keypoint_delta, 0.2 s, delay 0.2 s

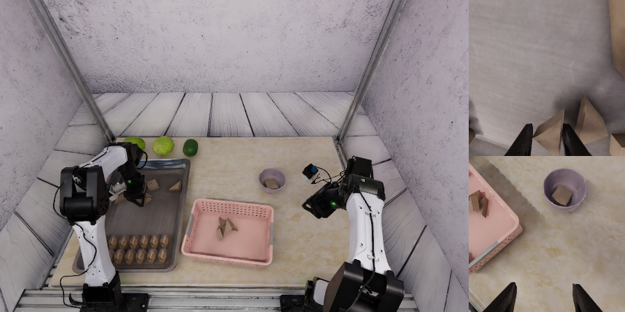R 238 697 429, -36 82 44, 78 1 63, 55. L -380 847 530, 8 98 -20, -17 21 96, 27. Camera 887, -1 74 67, 100 2 0

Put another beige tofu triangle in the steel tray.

R500500500496500497503500503 L498515499503499496500501504
